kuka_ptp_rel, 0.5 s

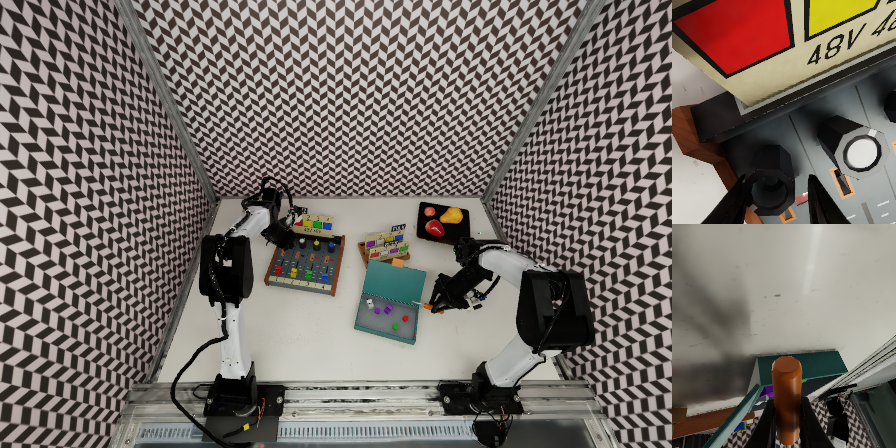R joints -1 96 58 -66 -30 86, 227 -222 69, -21 49 -85, -97 -4 22, 15. L joints -4 123 97 -49 9 29, 467 240 60, 23 -19 -95, -58 -82 2, 41. Camera -123 71 879, 64 0 -77, -1 -100 0

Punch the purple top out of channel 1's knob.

R: GRIP(0.0)
L: PTP_REL {A1 -6.19, A2 7.45, A3 17.73, A4 -14.29, A5 -2.28, A6 9.62}
L: GRIP(41.9)
